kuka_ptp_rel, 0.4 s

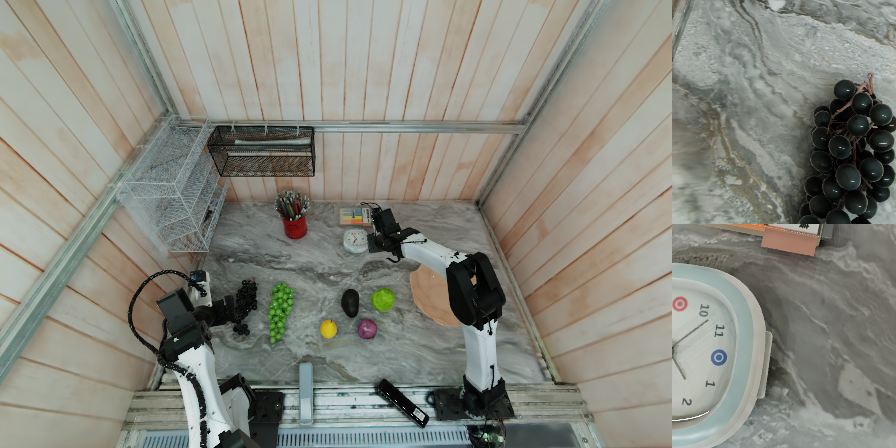R joints 25 122 91 -22 10 13, 499 -92 73, 59 10 -80, 18 -98 1, 14. L joints 34 47 34 -34 17 17, 238 404 151, 70 11 -71, 17 -99 1, 91. Camera -91 66 910, 63 -1 -78, -2 -100 0

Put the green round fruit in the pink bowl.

R: PTP_REL {A1 2.43, A2 -4.28, A3 1.57, A4 -16.27, A5 -1.70, A6 4.06}
R: GRIP(87.1)
L: GRIP(91.5)
